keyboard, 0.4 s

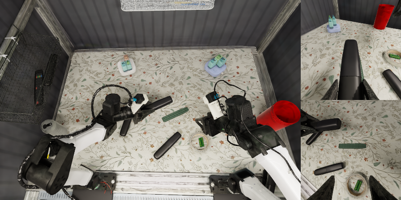R 170 678 234, -46 74 49, 86 22 46, 55. L -48 735 311, 88 32 34, 36 -1 -93, 35. Camera 868, -6 90 43, 100 6 0

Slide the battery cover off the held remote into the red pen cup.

R> a20 r1 s10 i5 q11 j4 L> d10 r19 s53 i1 e10 l1 x35
